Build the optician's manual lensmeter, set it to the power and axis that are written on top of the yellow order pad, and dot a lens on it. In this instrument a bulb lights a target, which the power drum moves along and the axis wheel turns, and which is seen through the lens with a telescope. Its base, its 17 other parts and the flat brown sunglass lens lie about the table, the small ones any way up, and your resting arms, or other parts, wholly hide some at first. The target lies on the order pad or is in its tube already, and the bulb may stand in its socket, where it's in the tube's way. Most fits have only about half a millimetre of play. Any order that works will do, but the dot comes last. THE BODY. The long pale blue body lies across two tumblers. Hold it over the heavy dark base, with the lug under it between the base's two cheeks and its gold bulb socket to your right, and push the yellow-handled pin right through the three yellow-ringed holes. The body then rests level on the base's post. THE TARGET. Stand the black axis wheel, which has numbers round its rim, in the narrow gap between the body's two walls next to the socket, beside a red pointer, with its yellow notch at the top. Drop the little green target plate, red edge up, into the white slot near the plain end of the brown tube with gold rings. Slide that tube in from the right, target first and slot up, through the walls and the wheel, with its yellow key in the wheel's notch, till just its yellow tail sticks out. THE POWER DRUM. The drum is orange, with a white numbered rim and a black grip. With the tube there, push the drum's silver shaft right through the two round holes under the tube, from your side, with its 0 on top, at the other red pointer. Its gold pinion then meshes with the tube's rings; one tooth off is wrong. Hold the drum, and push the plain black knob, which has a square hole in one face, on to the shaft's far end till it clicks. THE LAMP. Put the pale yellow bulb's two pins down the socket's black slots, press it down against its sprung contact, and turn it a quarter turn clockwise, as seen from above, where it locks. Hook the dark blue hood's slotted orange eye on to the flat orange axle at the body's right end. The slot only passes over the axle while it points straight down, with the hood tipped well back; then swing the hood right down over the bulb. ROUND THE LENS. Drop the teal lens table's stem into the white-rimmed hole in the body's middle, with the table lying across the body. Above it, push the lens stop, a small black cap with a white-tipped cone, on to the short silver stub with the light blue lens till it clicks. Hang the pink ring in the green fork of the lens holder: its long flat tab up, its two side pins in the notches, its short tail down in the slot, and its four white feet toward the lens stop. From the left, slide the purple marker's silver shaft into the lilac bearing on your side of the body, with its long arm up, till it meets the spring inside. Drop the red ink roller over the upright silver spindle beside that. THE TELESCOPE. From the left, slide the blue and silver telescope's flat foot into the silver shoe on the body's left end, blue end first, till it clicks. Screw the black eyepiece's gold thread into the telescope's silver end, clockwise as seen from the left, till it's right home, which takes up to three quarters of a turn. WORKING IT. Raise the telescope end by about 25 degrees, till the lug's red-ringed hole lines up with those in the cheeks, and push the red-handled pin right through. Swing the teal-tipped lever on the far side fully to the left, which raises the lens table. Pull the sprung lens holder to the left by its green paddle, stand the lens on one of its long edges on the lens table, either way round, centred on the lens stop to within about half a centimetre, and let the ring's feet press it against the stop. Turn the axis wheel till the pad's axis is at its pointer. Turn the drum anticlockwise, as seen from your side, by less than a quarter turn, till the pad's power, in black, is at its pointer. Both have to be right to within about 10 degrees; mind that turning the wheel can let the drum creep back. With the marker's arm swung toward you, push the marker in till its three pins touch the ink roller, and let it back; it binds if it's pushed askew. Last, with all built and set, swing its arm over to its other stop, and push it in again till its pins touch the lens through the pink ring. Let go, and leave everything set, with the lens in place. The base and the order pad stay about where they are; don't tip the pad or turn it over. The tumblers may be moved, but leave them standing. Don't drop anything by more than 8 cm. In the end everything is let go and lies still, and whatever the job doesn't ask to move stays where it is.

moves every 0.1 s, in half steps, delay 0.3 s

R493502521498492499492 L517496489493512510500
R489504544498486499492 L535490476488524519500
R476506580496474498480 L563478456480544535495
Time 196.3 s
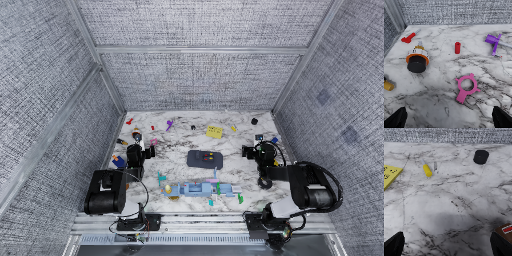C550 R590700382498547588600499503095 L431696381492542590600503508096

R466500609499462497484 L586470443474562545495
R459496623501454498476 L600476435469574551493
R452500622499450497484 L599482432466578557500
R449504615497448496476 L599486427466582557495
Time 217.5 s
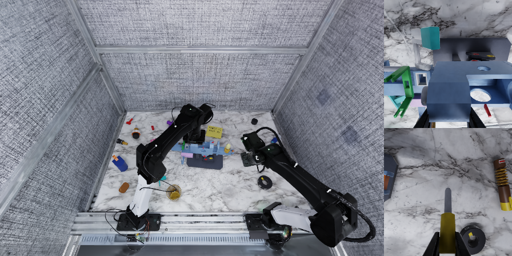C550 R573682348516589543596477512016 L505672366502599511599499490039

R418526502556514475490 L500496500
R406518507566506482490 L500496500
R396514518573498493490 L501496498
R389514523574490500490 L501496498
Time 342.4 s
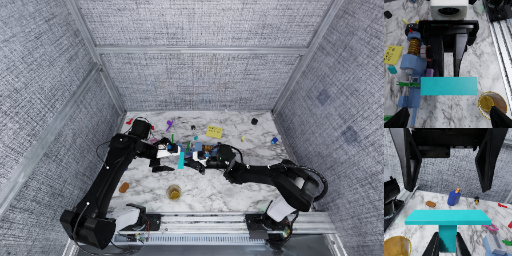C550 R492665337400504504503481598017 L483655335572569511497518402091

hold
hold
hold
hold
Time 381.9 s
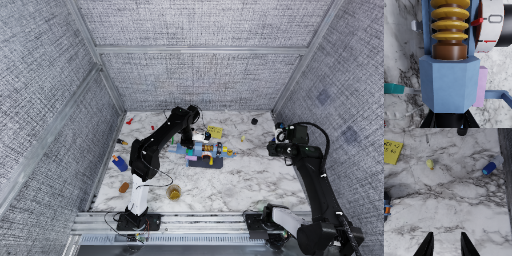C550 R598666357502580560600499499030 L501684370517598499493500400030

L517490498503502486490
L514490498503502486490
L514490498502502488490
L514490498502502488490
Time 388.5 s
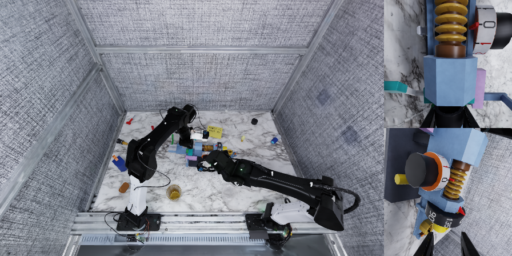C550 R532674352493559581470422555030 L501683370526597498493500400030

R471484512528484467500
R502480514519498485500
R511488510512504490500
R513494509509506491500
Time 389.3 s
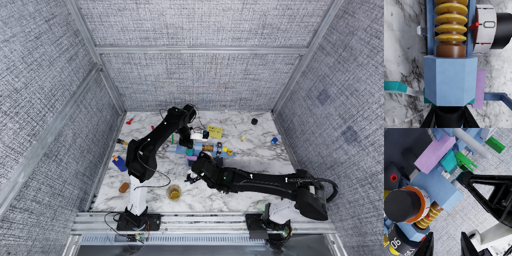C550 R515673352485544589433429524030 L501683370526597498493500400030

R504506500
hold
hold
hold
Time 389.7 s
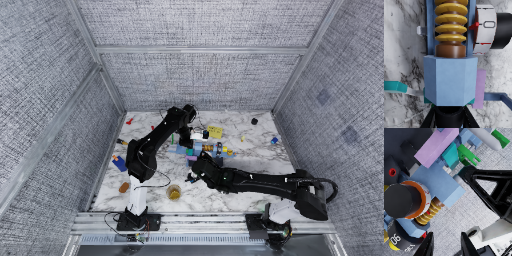C550 R517673352488542590432430524030 L501683370526597498493500400030

L498502499501500503490
L496504498503502508490
L496506498502500513490
L496508500503500515490
L495508502502500513490
L493506501501498507490
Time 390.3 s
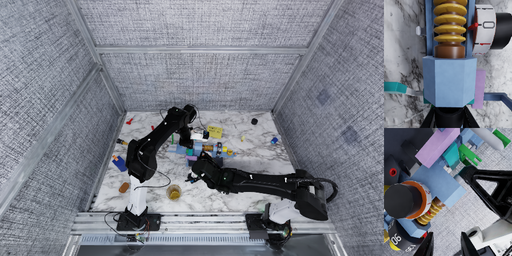C550 R517673352488542590433430524030 L501683370525597499493500400030

L493502501
L492500503
L492500503
L495500502
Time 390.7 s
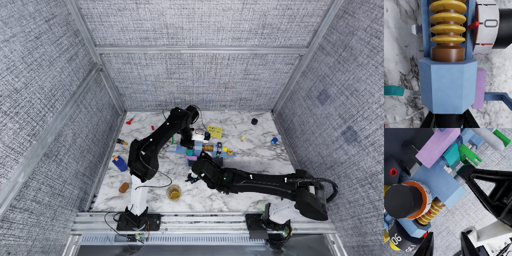C550 R517673352488542590432430524030 L501684370521598499492501400030

L495500502
L496500503
hold
hold
hold
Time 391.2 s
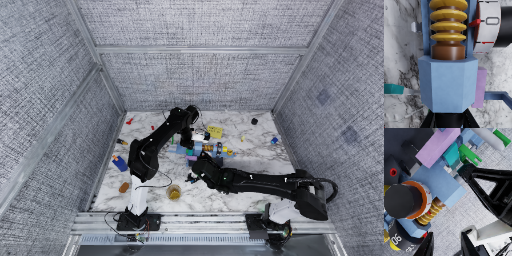C550 R517673352488542590432430524030 L501684370520598499493501400030

L502500501
L504502502
L506502501502500496490
L506506501500500491490
L509506500499500488490
L513506498498500486490
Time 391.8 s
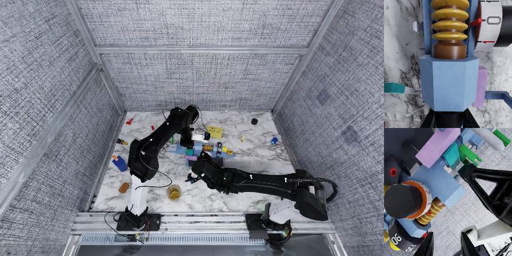C550 R517673352488542590432430524030 L501684370519598500493501400030

L513500498500502487490
L514498498500502487490
L513494496502502488490
L513494498501502489490
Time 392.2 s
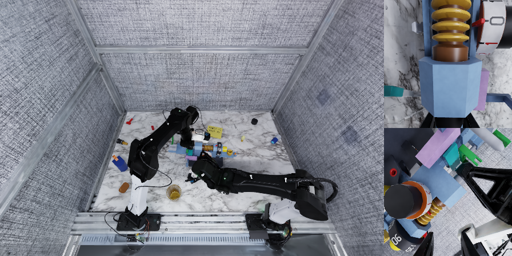C550 R517674352488542590432430524030 L501685370520598499493500400030

L513494498501502489490
L513494498501502489490
L513494498501502489490
L513494498502502492490
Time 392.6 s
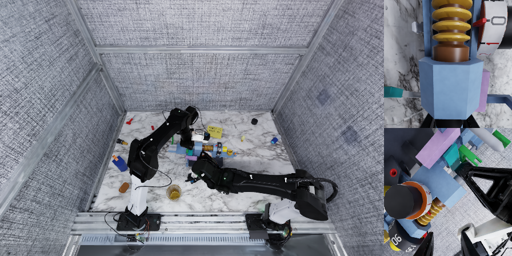C550 R517674352488542590432430524030 L501686370521598499494500400030

L510494498501502494490
L509494500
L507494499
L507494499
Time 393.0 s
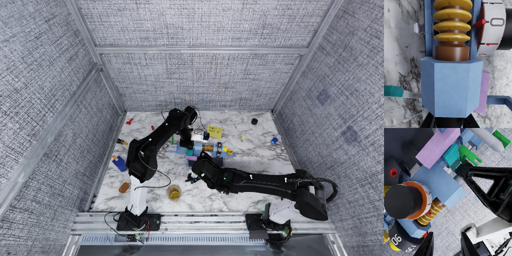C550 R517674352488542590432430524030 L501685370524597499494500400030

L507494499
L507496499
L507496499
L507496499
L507496499
L507496499
L507496499
L506496501
L506496501
L506496501
L506496501
L506496501
L504496500
L504498500
L504498500
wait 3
L502498501501500503490
L500498500501500507490
L499496502502500510490
L496498500502500514490
L486506502501498521490
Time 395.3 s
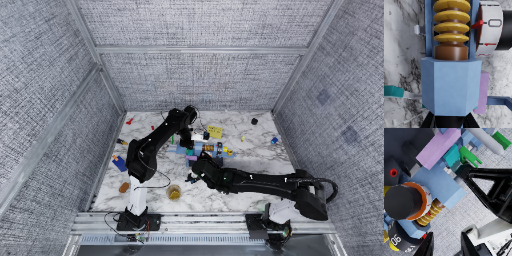C550 R517674352488542590433430524030 L502685370525597499494501400030

L470512505498494526490
L463518506496492525490
L461520505496492525490
L461522505497492523490
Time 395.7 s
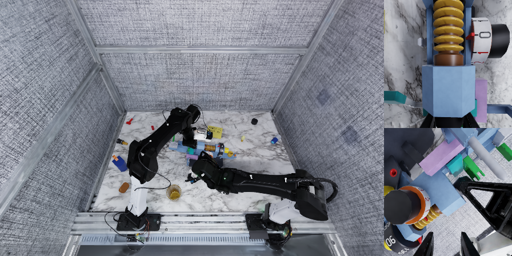C550 R517674352488542590433430524030 L506681369527596501490504401030

L461522505497494523490
L461522505497494523490
L463520506498494521490
L466516505500494518490
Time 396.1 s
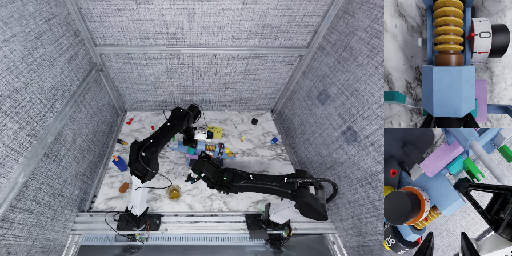C550 R517674352488542590433430524030 L506681369526597501491503400030

L473508504500496513490
L479500505503496508490
L482498504503498508490
L485498503502498505490
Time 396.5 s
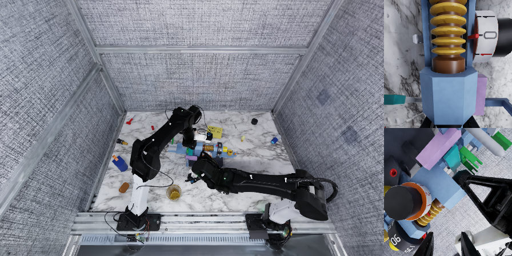C550 R517674352488542590433430524030 L504684369520598499492501400030

L488496501
L490496502
L490496502
L490496502
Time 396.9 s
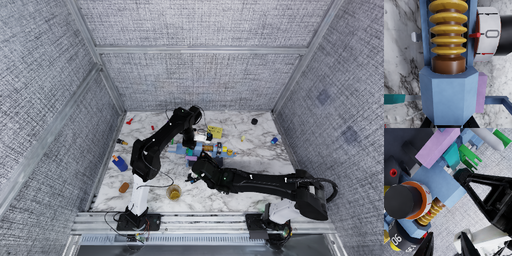C550 R517674352488542590433430524030 L503684369518598499492501400030

L491496500
L493496501
L493496501
L495496502
L495496502
L495496502
L495496502
L495496502
L495496502
L495496502
L497498501
L511500497
L524506492500506496490
L523510494498504495490
L521510495498504495490
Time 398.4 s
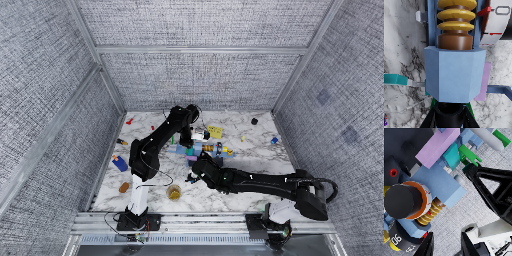C550 R517674352488542590433430524030 L499683371514599501495501400030

L518510496498504495490
L511510497
L506510497
L503508495
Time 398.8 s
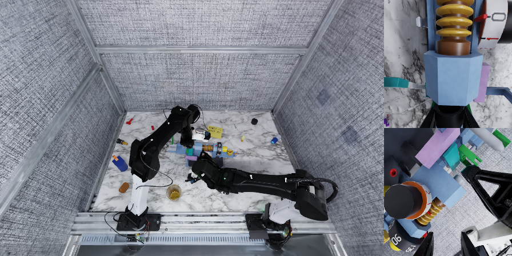C550 R517674352488542590433430524030 L500683371515599502494502400030

L502506496
L501506498
hold
hold
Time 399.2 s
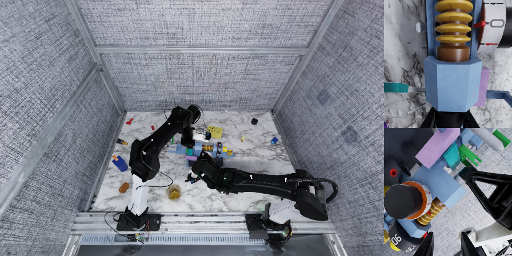C550 R517674352488542590433430524030 L501683370517599501493502400030

L501502498
hold
L503504499
L503502499
hold
L503502499
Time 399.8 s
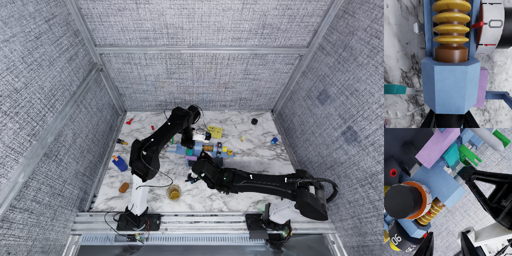C550 R517674352488542590433430524030 L501684370517599500493501400030

L503502499
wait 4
L503502499
L503504499
L502504501
L501504503
L499504502
L500506500
L499504502
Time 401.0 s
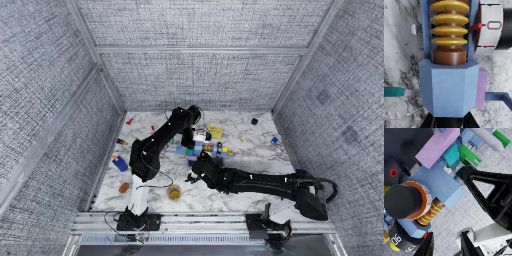C550 R517674352488542590433430524030 L502684370517599500493501400030

L497504501
L497502501
L497502501
L497504501
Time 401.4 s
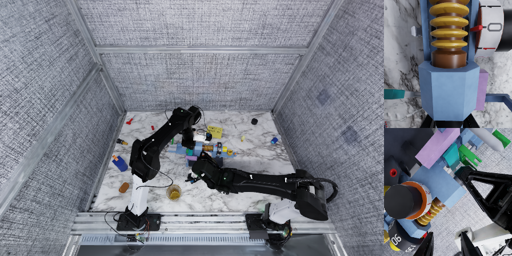C550 R517674352488542590433430524030 L502684370517599500492502400030

L497502501
L497502501
L497502501
L497502501
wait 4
L500504500499498497490
L500504500499498493490
L503504499498500490490
L505504498498500487490
L508504497497502489490
L510504498498502490490
L514504498498502495490
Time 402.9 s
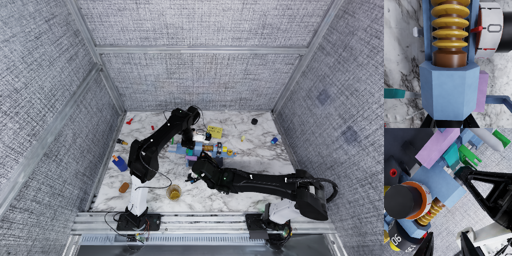C550 R517674352488542590433430524030 L502684370521598501493502400030

L516504499
L516504499
L514504498
L514504498
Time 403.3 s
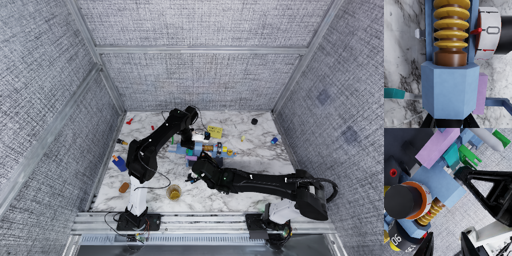C550 R517674352488542590433430524030 L503685370525597500495501400030

L514504498
L514504498
L514504498
L513504500
L504504500
L504504500
